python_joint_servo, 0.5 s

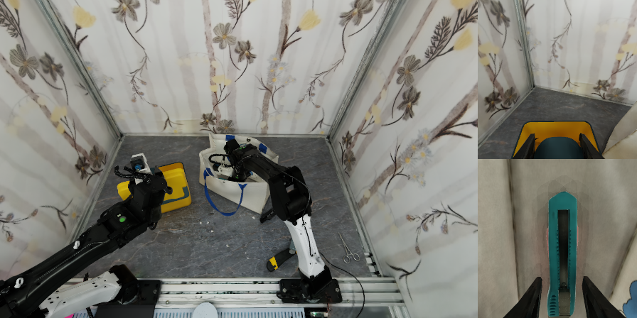R joints 30 131 108 -58 -4 -36, 410 -53 44, 9 13 -99, 91 -41 3, 44. L joints -39 56 45 -15 -56 -23, 303 233 292, 92 31 -22, 32 -95 0, 48. Camera -125 -43 891, 63 -2 -78, -1 -100 2
right.servo_j([0.520, 2.286, 1.876, -1.006, -0.066, -0.623])
right.gripper.move(0.044)
left.servo_j([-0.678, 0.978, 0.784, -0.254, -0.980, -0.399])
left.gripper.move(0.048)

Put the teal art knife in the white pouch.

right.servo_j([0.518, 2.305, 1.885, -1.034, -0.067, -0.616])
right.gripper.move(0.045)
left.servo_j([-0.925, 0.858, 0.391, 0.570, -1.278, 0.096])
left.gripper.move(0.005)
